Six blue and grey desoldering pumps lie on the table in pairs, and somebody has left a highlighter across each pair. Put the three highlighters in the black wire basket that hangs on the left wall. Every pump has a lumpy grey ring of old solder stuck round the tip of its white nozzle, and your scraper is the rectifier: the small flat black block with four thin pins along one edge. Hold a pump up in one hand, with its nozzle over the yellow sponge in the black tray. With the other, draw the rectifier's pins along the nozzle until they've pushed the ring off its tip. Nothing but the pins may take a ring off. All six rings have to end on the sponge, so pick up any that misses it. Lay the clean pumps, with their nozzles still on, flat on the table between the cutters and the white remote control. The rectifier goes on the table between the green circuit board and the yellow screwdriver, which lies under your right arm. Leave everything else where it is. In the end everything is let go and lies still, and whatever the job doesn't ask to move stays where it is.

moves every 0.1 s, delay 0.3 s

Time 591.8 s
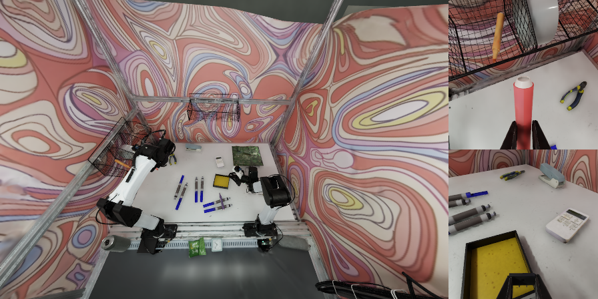C549 R516709367416531545548502588024 L390647353425557533538498592014

L426464492503476510490
L426478491502472504490
L446498494502477498490
L467514493502484494490
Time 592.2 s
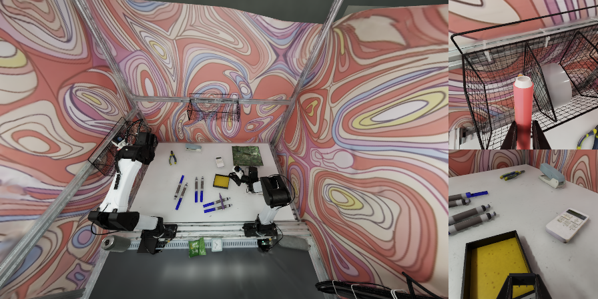C549 R516709367416531545548502588024 L365632351410540518521503598014

L487526493503490491490
L495530495506493488490
L497531496506494488490
L498532498505495488490
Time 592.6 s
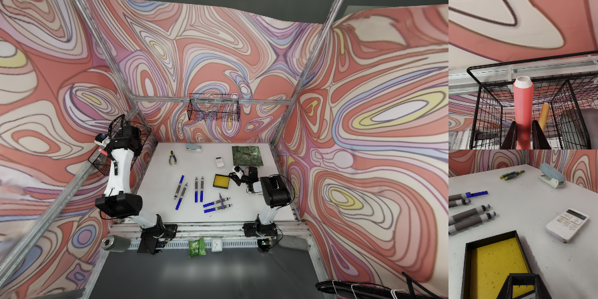C549 R516709367416531545548502588024 L353637350411545500503506600014

L500524500505496490490
L500516501506497492490
L500508500506498495490
L500503500505499497490
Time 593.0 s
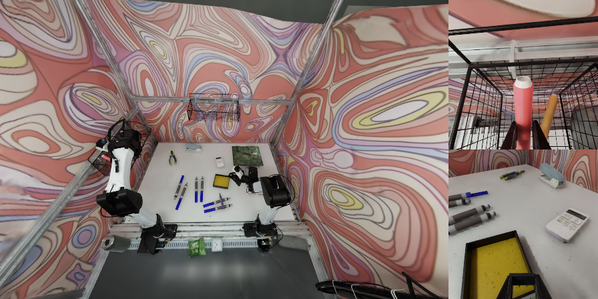C549 R516709367416531545548502588024 L352646349415553495498506600014

L501501500504500498490
L500499500504500499490
L500499500504500499490
L500499500504500499490
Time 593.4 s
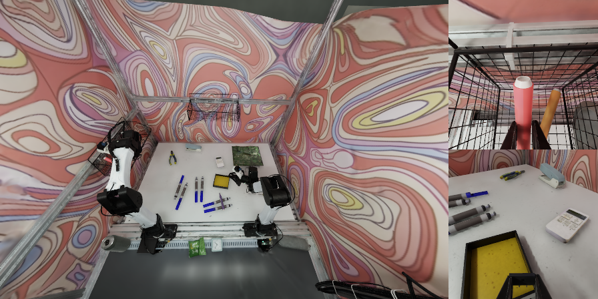C549 R516709367416531545548502588024 L352648349417556495497505600014

L500497500505500499490
L500496499505499500490
L500495499504499501490
L501495498503500501490
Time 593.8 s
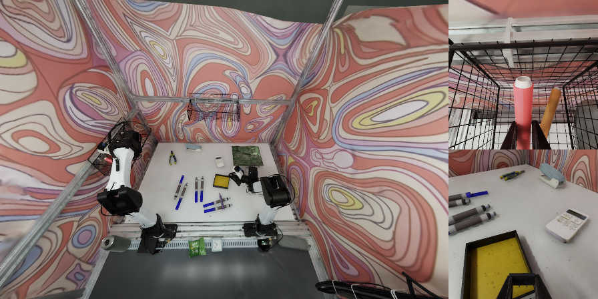C549 R516709367416531545548502588024 L352649349418557495497504600014

L500496498502500501514
L500497499501500500511
L500498500500500500508
hold
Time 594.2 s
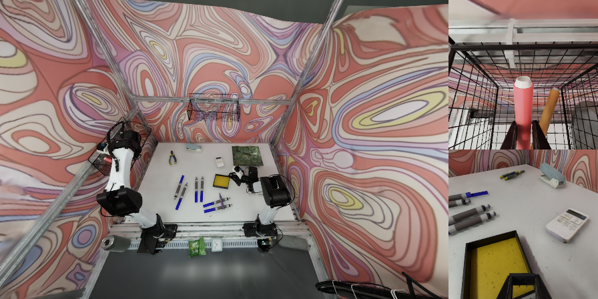C549 R516709367416531545548502588024 L352648349418557497496501600015

L509488502499505504500
L519476502500509508500
L534466503500516511500
L544461503500521514500
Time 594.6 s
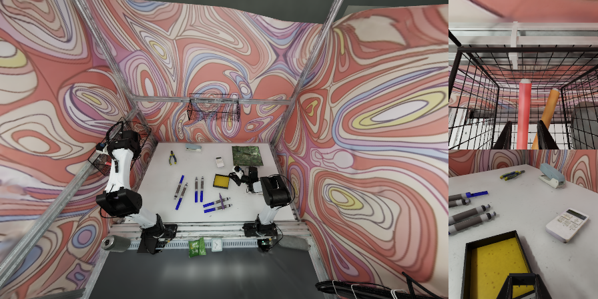C549 R516709367416531545548502588024 L352648349418557497497500600024

L555473504499527511500
L564486508497530507500
L570501510494531502500
L572510510493530500500
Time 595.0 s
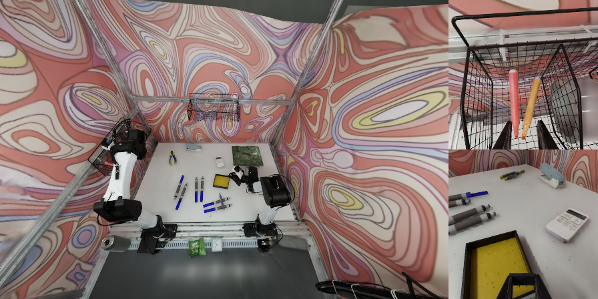C549 R516709367416531545548502588024 L370638351416550522524496597024

L569526501488524496521
L568536493486519494521
L566544486486515490512
L566552483486512488500
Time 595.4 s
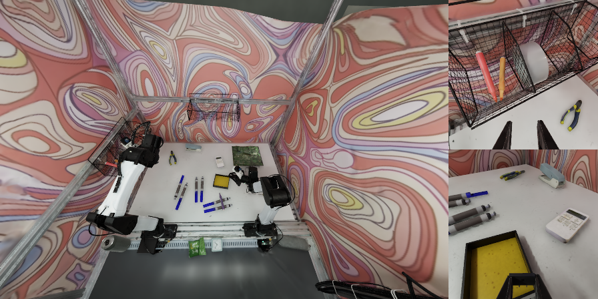C549 R516709367416531545548502588024 L394640354428552547554499584039

L565556481485510486500
L566556481485509486500
L566555480483509487500
L567555480481509489500
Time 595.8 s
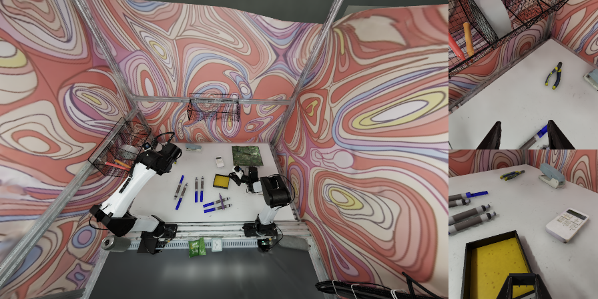C549 R516709367416531545548502588024 L417653350445565552569500573045

L568554479478509492500
L567554478475509495500
L567554478476510495500
L568550478479510492500
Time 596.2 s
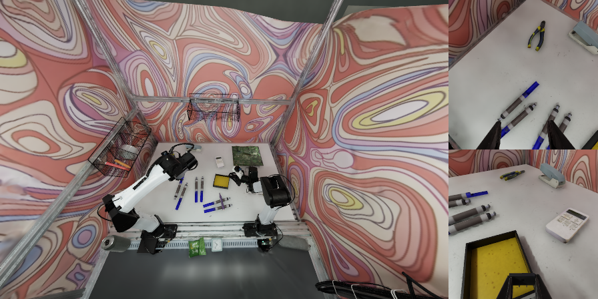C549 R516709367416531545548502588024 L439668346459579546578503563045

L569547478481510490500
L572546479482510488500
L573548479482511488500
L574550479482512488500
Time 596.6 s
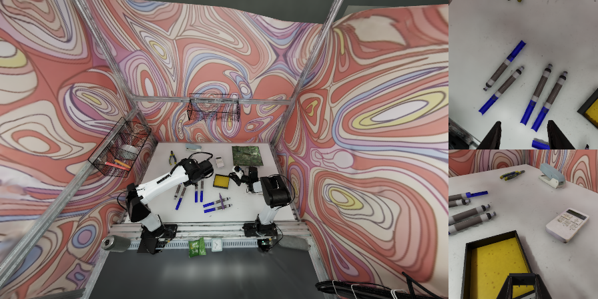C549 R516709367416531545548502588024 L457682341468588535584510553045

L574549478482513488500
L575548478481514488500
L567543480483513489500
L558537481485512491500
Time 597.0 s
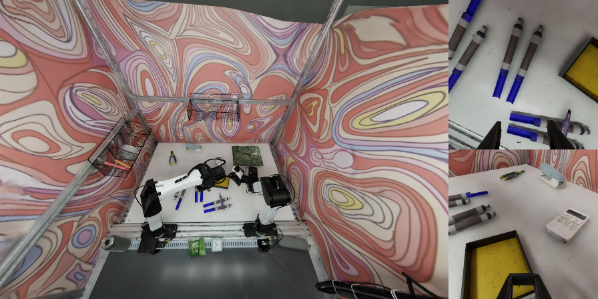C549 R516709367416531545548502588024 L479696336482596523590507543045

L542528484488509493500
L531520486490508495500
L517513489493506498500
L509509491495504500500
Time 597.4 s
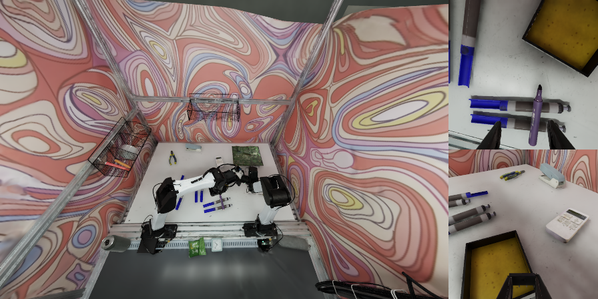C549 R516709367416531545548502588024 L498708332495599511594501533045

L504508492496503501500
L503507492496503502500
L502508492496503502500
L502507493497503502500
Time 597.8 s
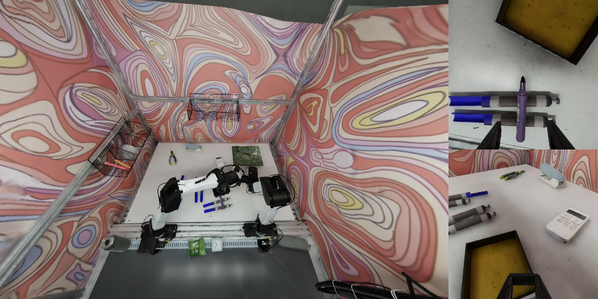C549 R516709367416531545548502588024 L501709331498600509595499532045

L500507493497503503500
L499505495498502502500
L498502497
L498500499
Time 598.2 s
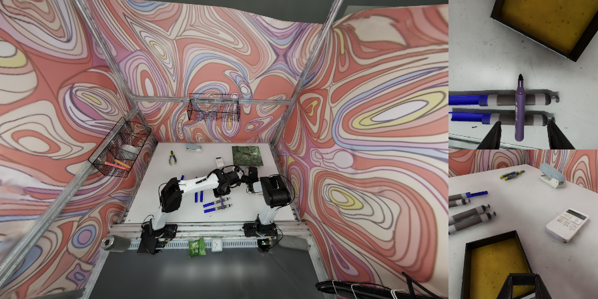C549 R516709367416531545548502588024 L502711330498600507596500529045

L498499500
L498499500
hold
hold
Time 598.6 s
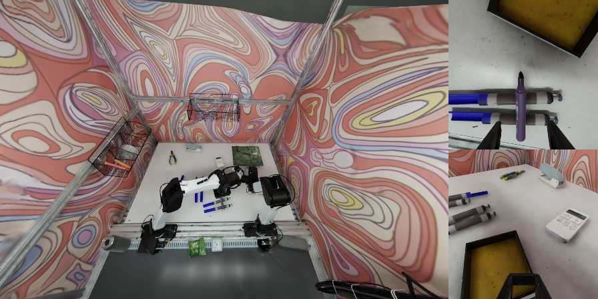C549 R516709367416531545548502588024 L502711329497600506596501529045

hold
L500508499
L500516497
L500526496
L501531495500501500500
L504527498
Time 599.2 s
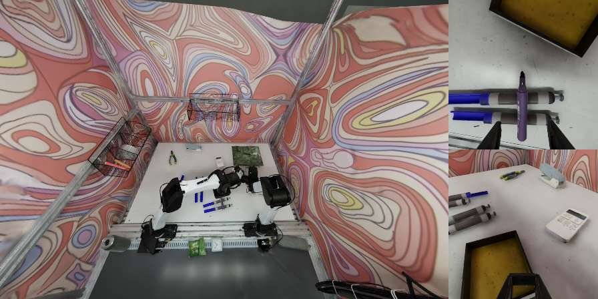C549 R516709367416531545548502588024 L502712329496600506596502529045

L505523500
L504518501
L503515500
L502511500
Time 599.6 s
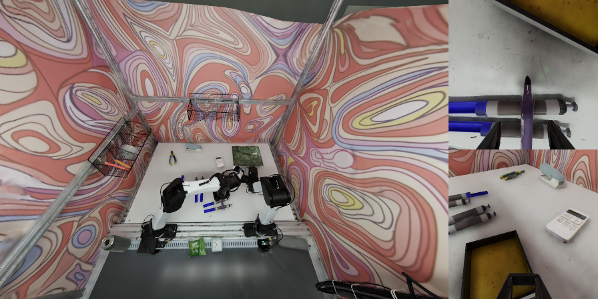C549 R516709367416531545548502588024 L501720328496600505596503528045

L501509499
L500508499
L499508498
L499508498
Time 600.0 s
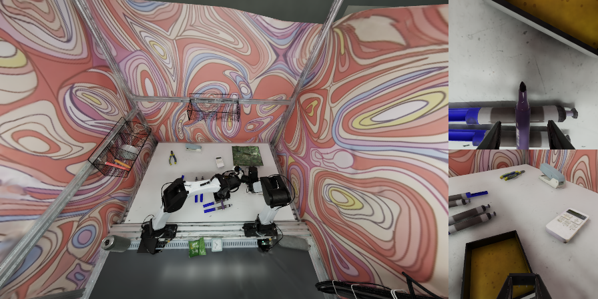C549 R516709367416531545548502588024 L502721328497600506596501528045

L498508498
L499506499
L500504499
L501501500500500500460
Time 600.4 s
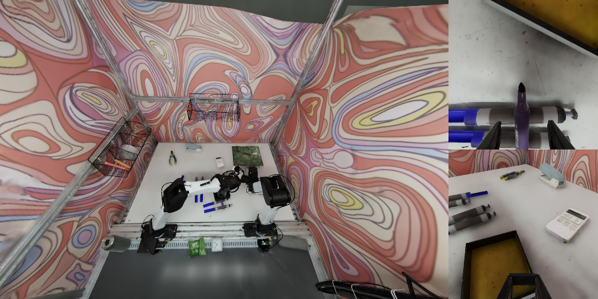C549 R516709367416531545548502588024 L502722328497600506596502528045

L500500500500500500460
L500500500500499500476
L499500500500499500487
L499500500500499500487
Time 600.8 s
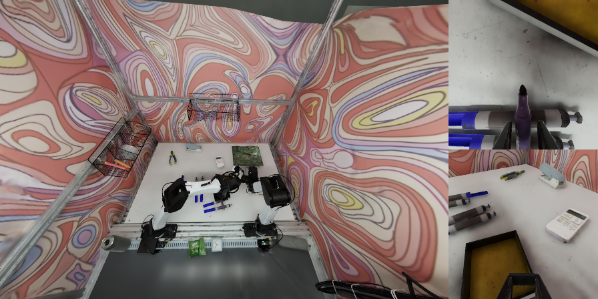C549 R516709367416531545548502588024 L502723328497600506596502528014

L499500500500499500487
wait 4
L499483500
L498466500
L483450504504497503490
L470437509508494504490
L448432514513491508490
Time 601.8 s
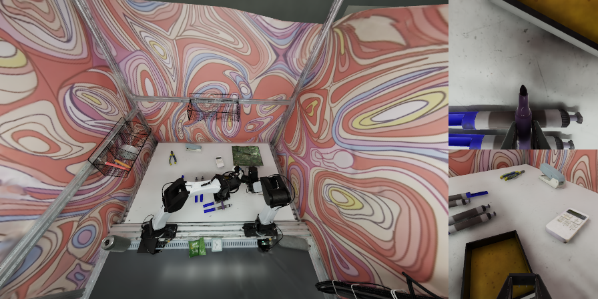C549 R516709367416531545548502588024 L501721328495600505596503528014

L435429518517489510490
L424434522519487513490
L419440522519486516490
L418443521519486517490
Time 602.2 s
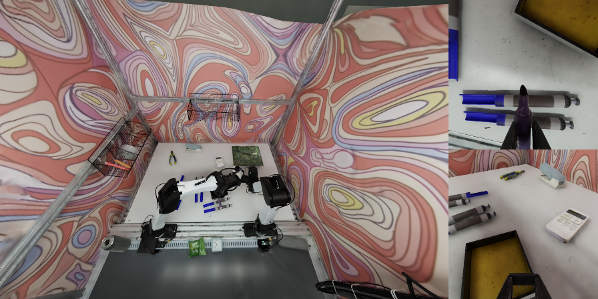C549 R516709367416531545548502588024 L492706329491599512594504533014

L418443520519487517490
L417441520521487515490
L417440520524486512490
L418439519527486509490
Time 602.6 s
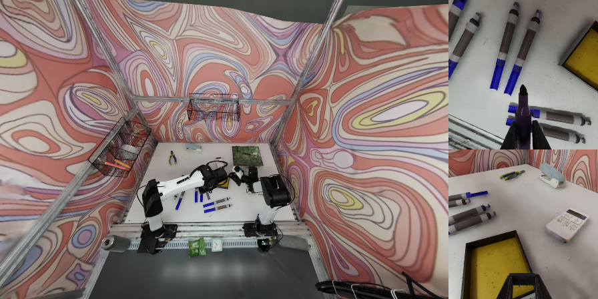C549 R516709367416531545548502588024 L471691335476594525588510547014

L419439519528485507490
L420439520529485508490
L421440520528484510490
L422441519526485514490
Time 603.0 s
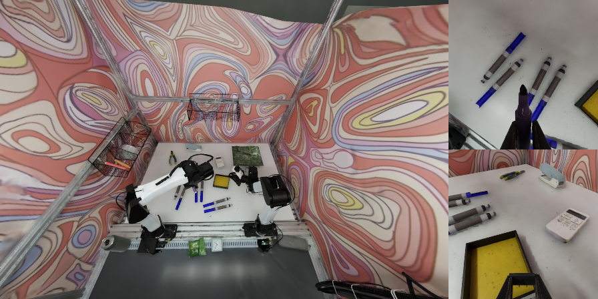C549 R516709367416531545548502588024 L448675340466585540579503561014

L423441519523485518490
L423440518517486523490
L424437517513487527490
L425433516508488529490
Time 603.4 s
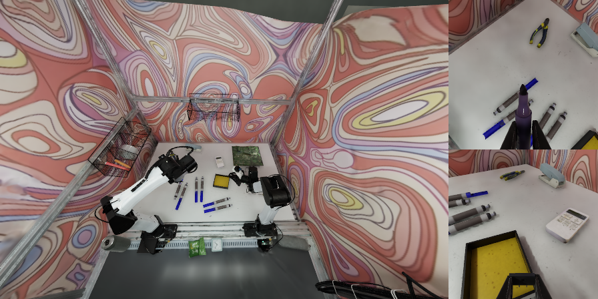C549 R516709367416531545548502588024 L422659346449570550564491576014

L425432514504489530490
L425435513505488527490
L426439514508488524490
L425448510508483518490
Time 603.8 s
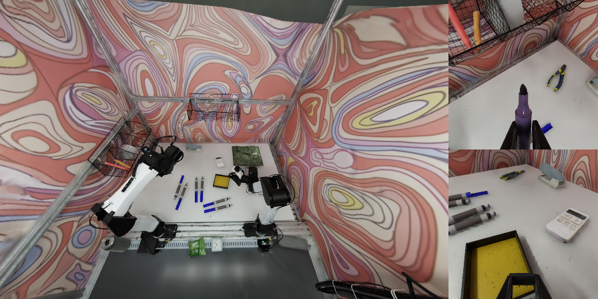C549 R516709367416531545548502588024 L402646351431556546554498584014

L423453504509479514490
L422463499507473509490
L422473498504469505490
L439491498502474500490
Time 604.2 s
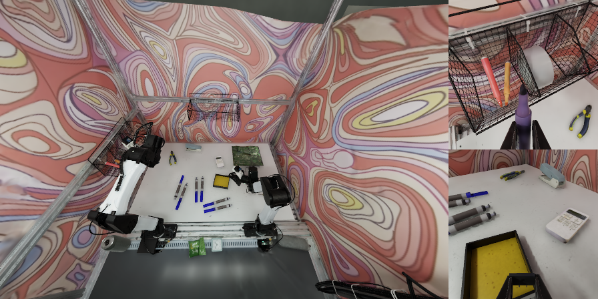C549 R516709367416531545548502588024 L377635353416543532537503593014

L456507493500479497490
L479519489501486493490
L491523491504490490490
L495522494505492490490
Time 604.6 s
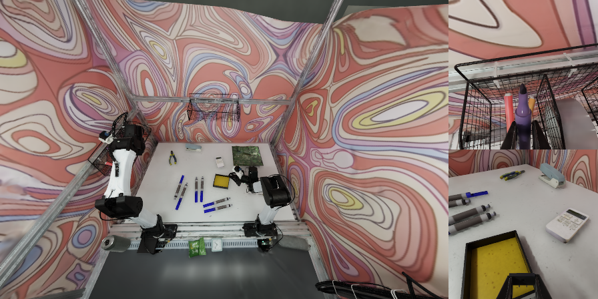C549 R516709367416531545548502588024 L354635354410543505508505600014

L495521495504493490490
L497517497503495493490
L498512498503496495490
L498505497502497497490
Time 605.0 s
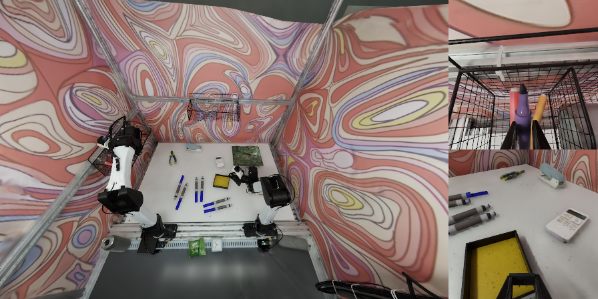C549 R516709367416531545548502588024 L352643352415553498500503600014

L497499498502498499490
L497497498
L497495498
L497494498
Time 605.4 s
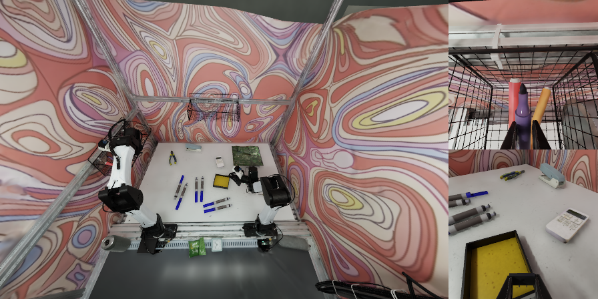C549 R516709367416531545548502588024 L353648352418557497498503600014

L497494498
L497494498
L497494498
L498494499
L499495500
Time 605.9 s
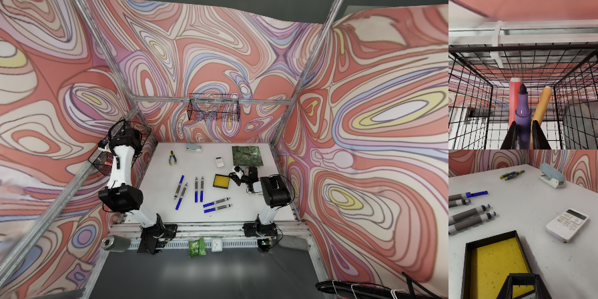C549 R516709367416531545548502588024 L352648352418558496497503600014

L499495500
L500497500
L500497499
L500498499
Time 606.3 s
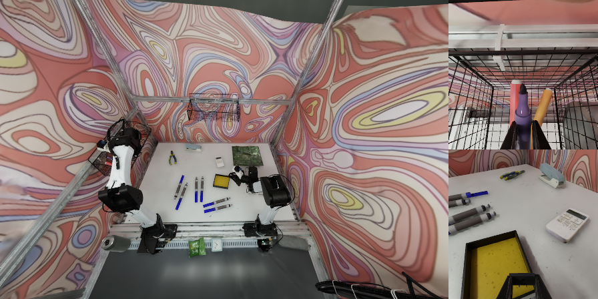C549 R516709367416531545548502588024 L352647352418557496497502600014

L500498499
L500498499
L500498499
L500498499
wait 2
R492499499 L500499500501500500514
R485499497 L500499500501500500511
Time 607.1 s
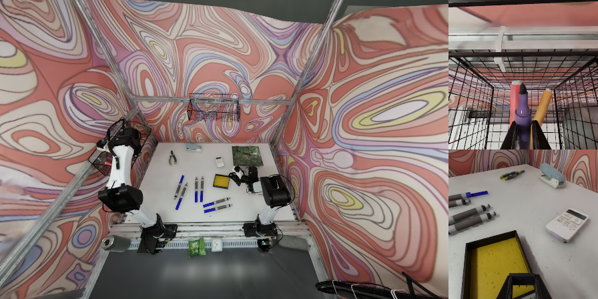C549 R516709367416531545548502588024 L352647352418557496497502600014

R477499497 L500499500501500500509
R475499498
R479500500500503500490 L511488500501505505500
R483501501500504500490 L521477501501510509500
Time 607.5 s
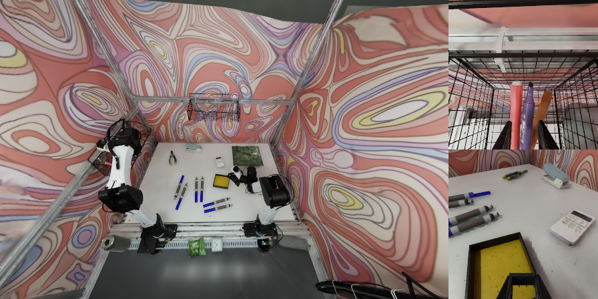C549 R511708365415532542545501589024 L352647352418557496497501600025

R490500503500505501490 L538471502501518511500
R494500504500504501490 L549472504500523511500
R498499504501504501490 L561485506498529507500
R500499504501503500490 L568497509496533503500
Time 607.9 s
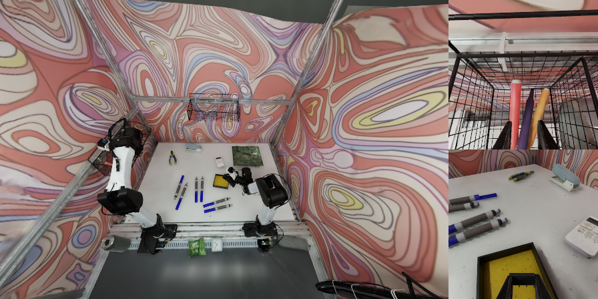C549 R504709364415532542545502589024 L360640352414550509509497600025

R501499503 L567516510492535498500
R501499502 L564529510489535495500
R501499502 L555551509483534491515
R501499502 L550566509480535489515
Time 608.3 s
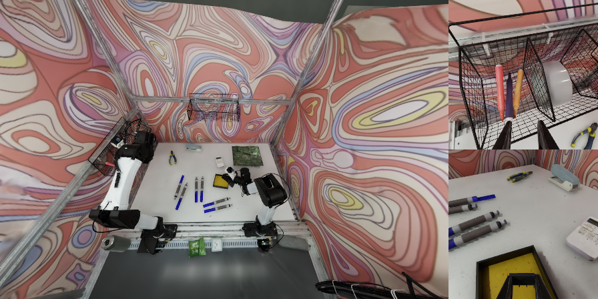C549 R504709364416532544546502589024 L380636353418546535538498592025

L545579508477535487509
L546582509476536485500
L548581510477537484500
L550582510477538483500
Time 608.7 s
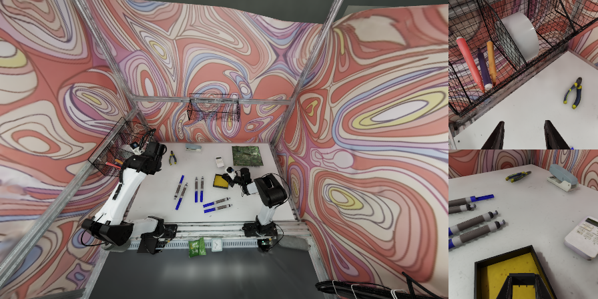C549 R504709365416532545547501588024 L393653351435559547564510576039

L550582508477538483500
L551580508478538482500
L551579507478537482500
L551581507477537482500
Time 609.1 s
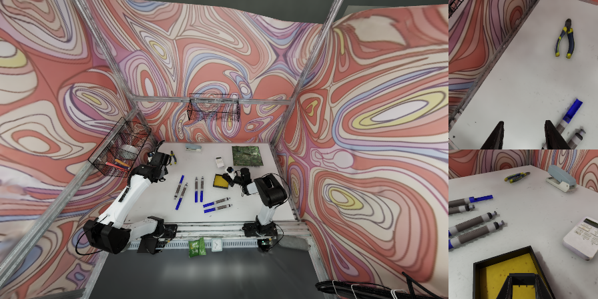C549 R504709365417532545548501588024 L404679351459579546586517548039

L547572505480534483500
L542562504484530483500
L534543504489524486500
L528531504493518488500
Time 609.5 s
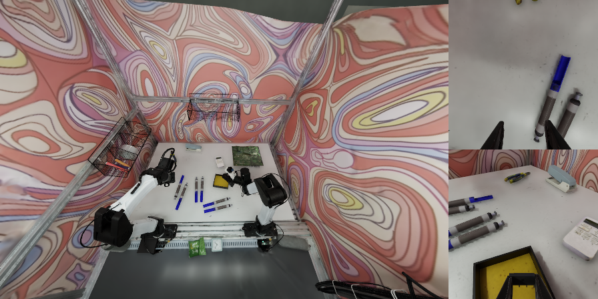C549 R504709365417532545548501588024 L416705350485594531599512512039

L520519503496512490500
L515513501497508492500
L511510499497506494500
L510510498497504495500
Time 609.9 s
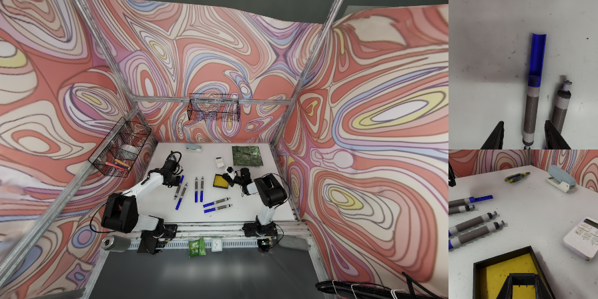C549 R504709365417532545548501588024 L421713351495596527600506498039

L509510497496504495500
L508510497496503495500
L507509497497503496500
L505506498498502497500
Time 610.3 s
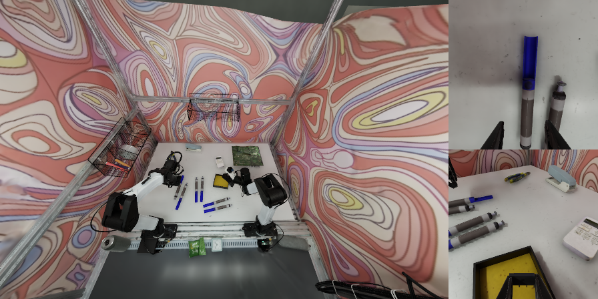C549 R504709365417532545548501588024 L423713352498596526600503495039

L503502499
hold
hold
hold
